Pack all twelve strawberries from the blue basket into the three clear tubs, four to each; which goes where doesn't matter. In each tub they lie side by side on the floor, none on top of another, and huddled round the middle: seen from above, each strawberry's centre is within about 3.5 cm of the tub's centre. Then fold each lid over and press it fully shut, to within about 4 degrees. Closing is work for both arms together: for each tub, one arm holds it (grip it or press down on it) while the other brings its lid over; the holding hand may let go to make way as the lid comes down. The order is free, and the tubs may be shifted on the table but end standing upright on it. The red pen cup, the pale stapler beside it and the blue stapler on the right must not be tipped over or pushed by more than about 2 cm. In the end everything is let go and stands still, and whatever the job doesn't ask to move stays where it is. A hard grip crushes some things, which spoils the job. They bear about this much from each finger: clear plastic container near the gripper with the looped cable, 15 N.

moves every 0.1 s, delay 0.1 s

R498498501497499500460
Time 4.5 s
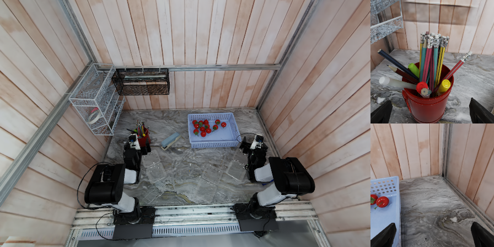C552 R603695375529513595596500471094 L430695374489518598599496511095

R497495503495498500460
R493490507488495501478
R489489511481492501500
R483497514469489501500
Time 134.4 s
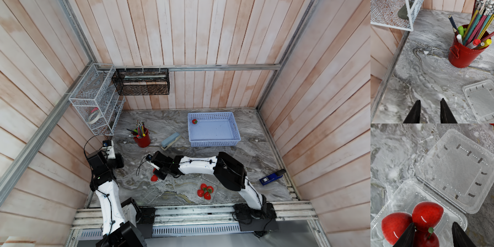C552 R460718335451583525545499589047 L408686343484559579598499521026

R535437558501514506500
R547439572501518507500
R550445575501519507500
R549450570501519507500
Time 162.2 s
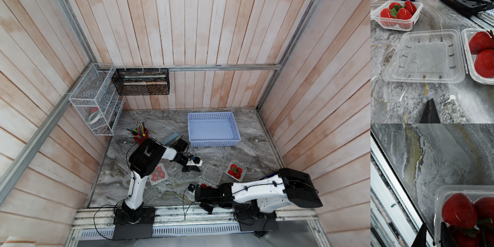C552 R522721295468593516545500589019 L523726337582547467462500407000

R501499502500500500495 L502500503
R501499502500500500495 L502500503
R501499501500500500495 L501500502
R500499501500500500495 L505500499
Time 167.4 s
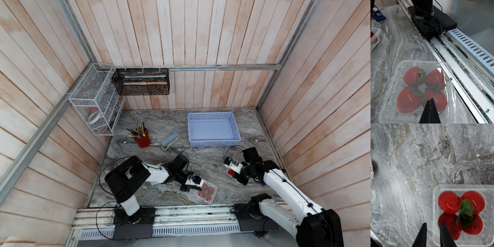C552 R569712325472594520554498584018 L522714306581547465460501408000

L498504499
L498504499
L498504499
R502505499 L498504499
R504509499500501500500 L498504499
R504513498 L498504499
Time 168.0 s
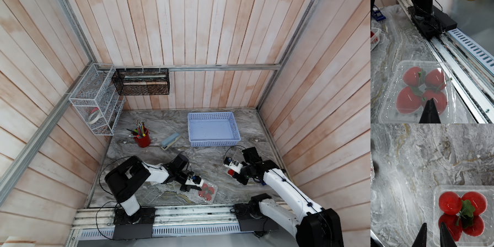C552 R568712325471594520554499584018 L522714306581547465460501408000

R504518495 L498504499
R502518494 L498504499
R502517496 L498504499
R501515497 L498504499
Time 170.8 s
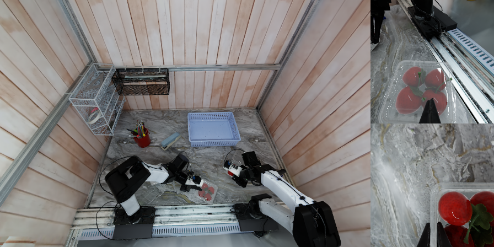C552 R570722325470593520554499584010 L522714306581547465460501408000

R504499496500489499500 L498504499
R504499495499488499500 L498504499
R505499493499487499500 L498504499
R505499493499487499500 L498504499
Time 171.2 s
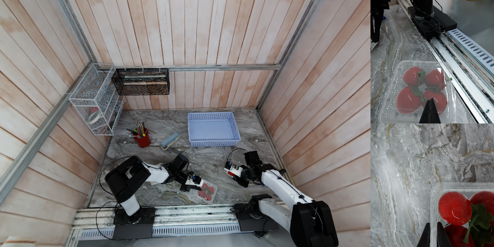C552 R571722325468593518546499589010 L522714306581547465460501408000

R505499492499487499500 L497504499
R504499491499487499500 L498504499
R504499491498487499500 L498498499
R504499491498487499500 L498492499
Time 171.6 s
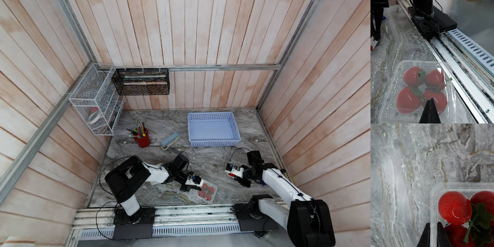C552 R573722324467593515536498593010 L522714306581547465460501408000

R504499491498487499500 L507483511499496502500
R504499490498487499500 L517473523500493501500
R505499489498487499500 L535475544500487500500
R505499489498488499500 L549476560502483497500
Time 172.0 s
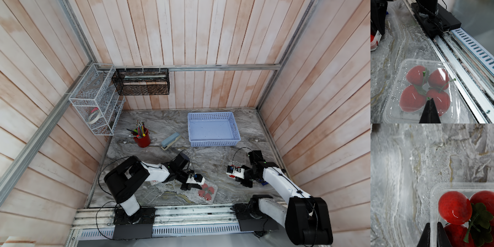C552 R574722323466593512527498596010 L522714308580550467463497407000

R504499489498488499500 L558482570501480496500
R504499489497487499500 L561484574502479495500
R504499488497487499500 L563479576504479494500
R504498488497487500500 L564475577505478492500
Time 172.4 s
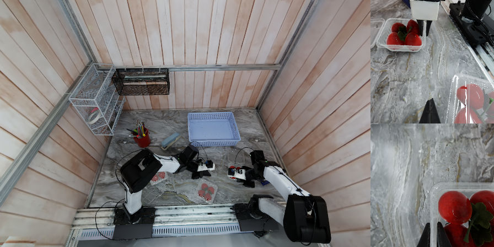C552 R575722321466593509515496599010 L538715329583553483484494402000

R504499488497489500500 L558484569505481492500
R503499489496490500500 L551496561504484493500
R501498490496493500500 L537510544504490493500
R501498491496495500500 L527516530504494493500
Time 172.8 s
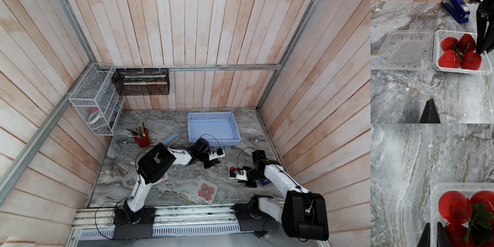C552 R577722320465594505505496600010 L553719349584554500502496400000

R500499491496498500500 L519510518505498492500
R500499492496499500500 L517500514506500491500
R500499492496499499500 L512501509504500494500
R500499493497499499500 L508504506503500496500
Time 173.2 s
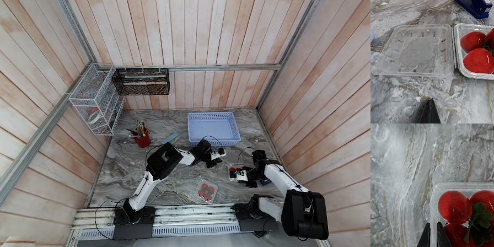C552 R577722320465594504503497600010 L558726353586550504505498400000

R500499495 L505504504
R501499497 L503504503
R501500498 L502504502
L502504501
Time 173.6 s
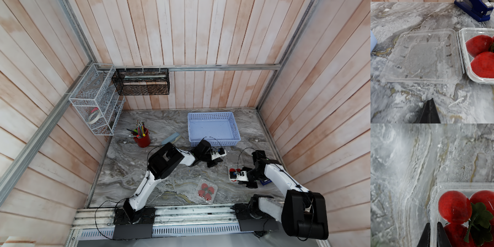C552 R577721318465594502502499600010 L559725354588548505505500400000

L502504501
L501504501
L501504501
L500504500
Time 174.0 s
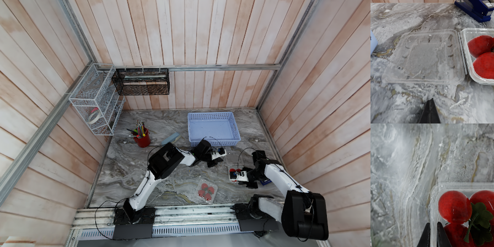C552 R577721318465594501502499600010 L559725354588547505506500400000

L500504500
L499504499
L499504499
L499504499
L504503499
L509503500
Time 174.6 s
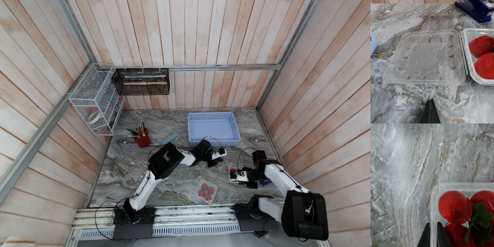C552 R577721318466594501502499600010 L560725355588547505505501400000

L517502500
L522501499
L519496501
L515492503
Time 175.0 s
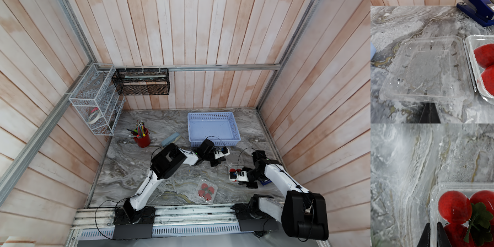C552 R577721318466594501502499600010 L565725356588547505505501400000

L510481508
L509471513
L510458513
L511445513502500497500
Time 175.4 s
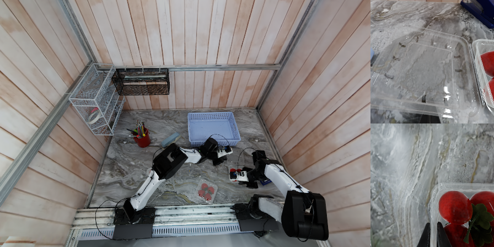C552 R577721318466594502502499600010 L567725357586551505507498400000

L512435506503501495500
L511427499504501494500
L511421488505501492500
L512414480506501490500
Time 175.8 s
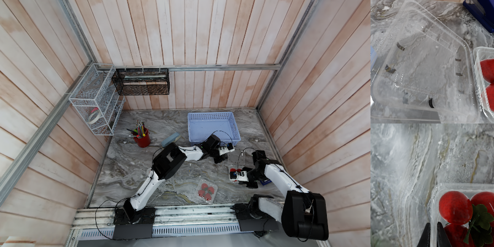C552 R577721318466594502502499600010 L568721358582557503508494400000

L512419474507502489500
L508432471506501490500
L504448479505501491500
L502457487504500492500
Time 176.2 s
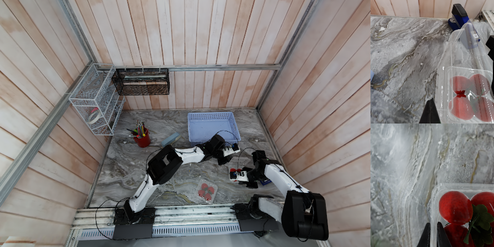C552 R577721318466594502502499600010 L571709350584555503506496400000

R499499499499500501509 L503458497505500491500
R499499498499500501509 L504455502505500490500
R501494498500500501506 L505453502506500489500
R503488498 L506452502506501489500
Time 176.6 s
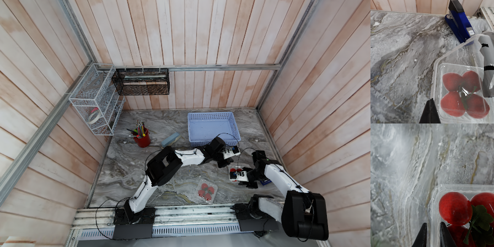C552 R577721318466594502502499600018 L570710346582557503507494400000

R508475499500501500500 L505453497506501489500
R513463501 L506453492506501489500
R522464502501505500500 L506457484506501489500
R528472497499507500500 L506465480506501490500
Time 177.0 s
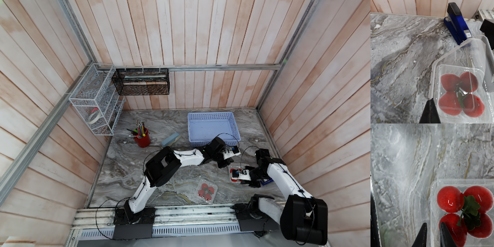C552 R579715319465594503505498600018 L570708344583556503507495400000

R531482492497508500500 L504474477505501491500
R530485492498507500500 L504477477505500492500
R530487494499506499500 L504480479505500491500
R530487496499505499500 L505482480505500490500
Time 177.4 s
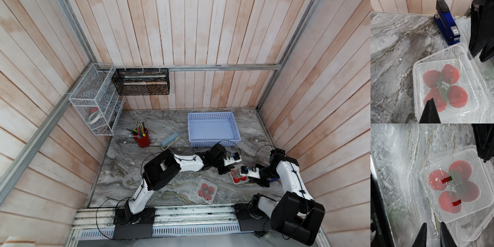C552 R589709318465593507518499598018 L570710335583556502506495400000

R525489497499503498500 L506484484505499490500
R519491497499501498500 L507486488505499490500
R512494496 L506489491504499491500
R508496496 L505492494503500492500
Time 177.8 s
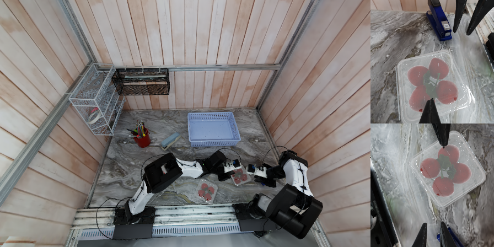C552 R595707318465593510524499597018 L570714329584554504506497400000

R506497496498499498500 L505495497503500493500
R506497497498499497500 L504500497502500494500
R506497497498500497500 L504503497502500495500
R506497498498500497500 L504506497501501496500
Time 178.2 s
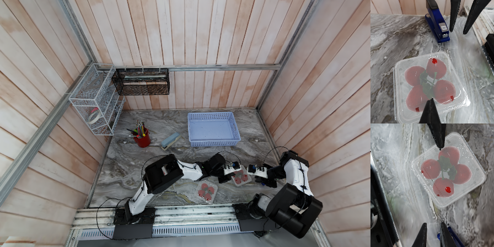C552 R595707318464593510523499597018 L570714327586552505507499400000

R505497498 L502506497
R504498499 L500506498
R502499499 L499506498
L499506498
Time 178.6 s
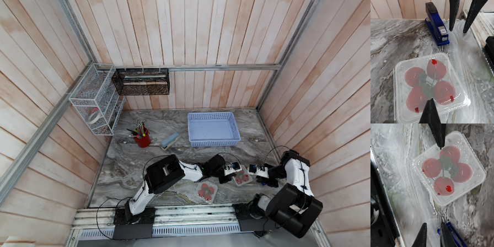C552 R597706317467594508523500597018 L571714327587548506507500400000

L498506498
L498505498
L498506498
L498505498
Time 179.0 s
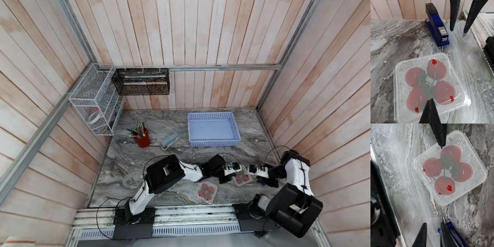C552 R597706317467594508523500597018 L572714327588547506507500400000

L498505498
L498505498
L498505498
L498505498
L498505498
L498505498
L498505498
L498505498
L498504498
L498504498
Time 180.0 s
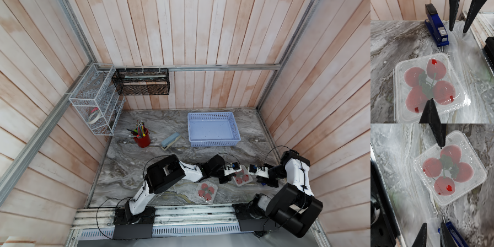C552 R597706317467594508523500597018 L572714327588547506506500400000

L498504499
L498504499
R500500500501500500540 L499499499
R500500500501500500540 L499494499
R500500500501500500523 L493480499500499501540
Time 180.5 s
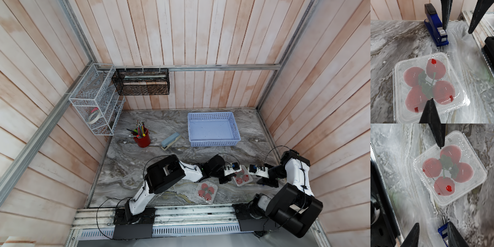C552 R597706317467594508523500597036 L572714327588547505506500400000

L488465499500499501540
L478454502501498501540
L475440507503497497521
L483426512507497491513
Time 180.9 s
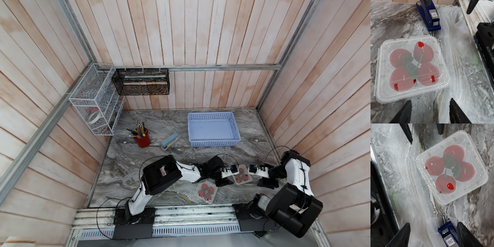C552 R597706317467594508523500597059 L564717322582557500504493400052

L490420515509498486500
L497430514509499486500
L500441511509500487500
L505449511509500488500
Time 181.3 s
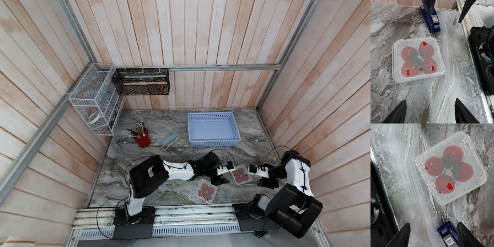C552 R597706317467594509523499597059 L558708323582558501506492401059

L508451511509500487500
L510449512510500486500
L511447513510499485500
L511447514511499485500
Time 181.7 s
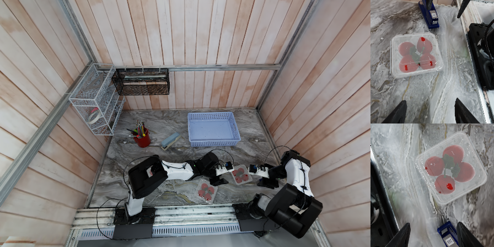C552 R597706317467594509523499597059 L556709322580560499506491401059

L512447514511499485500
L512450513510499486500
L511460511508499488500
L510473508506499491500
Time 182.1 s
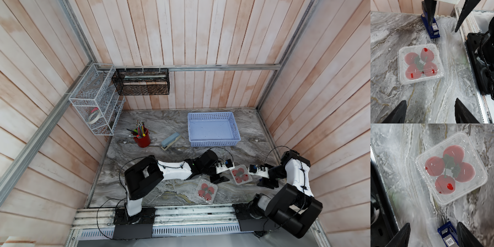C552 R597706317467594509523499597059 L557703323583555501506494400059

L508484506504499494500
L504492504502499497500
L502496503
L501499502
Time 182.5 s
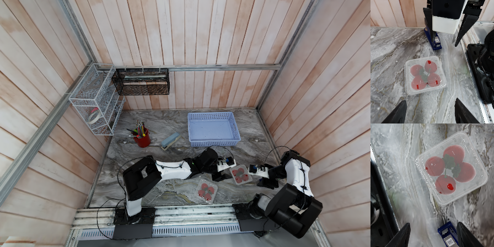C552 R597706317467594509523499597059 L559696325587549504506499400059

hold
hold
hold
hold
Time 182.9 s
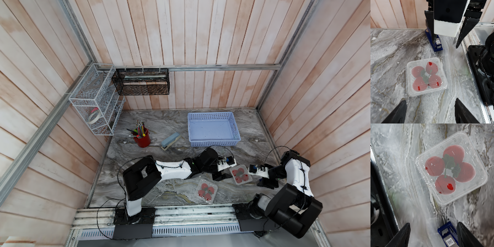C552 R597706317467594509523499597059 L560695325588548505506499400059

hold
hold
hold
hold
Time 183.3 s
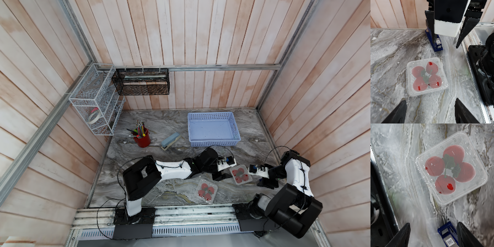C552 R597706317467594509523499597059 L559695325588548505506499400059

hold
hold
hold
hold
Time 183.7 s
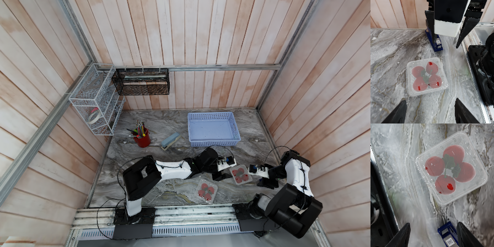C552 R597706317467594509523499597059 L559695325588548505506499400059

hold
hold
hold
hold
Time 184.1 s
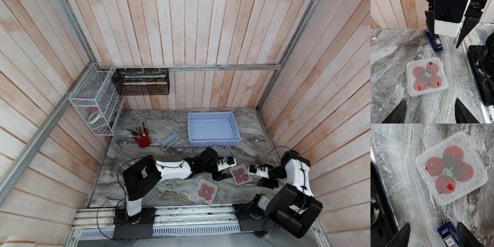C552 R597706317467594509523499597059 L559695325588548505506499400059

done
